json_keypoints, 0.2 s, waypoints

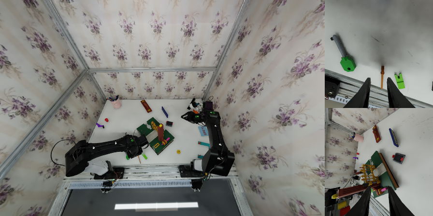R 315 -242 245, 43 68 -59, 12 -69 -71, 30. L 120 125 43, 3 5 -100, 41 -91 -3, 30. Camera -128 -71 883, 65 -1 -76, -2 -100 0
{"right": {"points": [263.3, -324.1, 315.9, 312.1, -225.0, 262.8, 318.4, -259.5, 227.5]}, "left": {"points": [116.3, 119.3, 162.9, 130.5, 102.3, 42.4, 110.2, 147.4, 43.8]}}

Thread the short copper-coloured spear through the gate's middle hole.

{"right": {"points": [263.4, -324.1, 315.6, 312.2, -224.7, 262.7, 318.4, -259.6, 227.0]}, "left": {"points": [121.0, 116.5, 142.5, 135.8, 96.0, 22.6, 116.1, 142.2, 22.8]}}
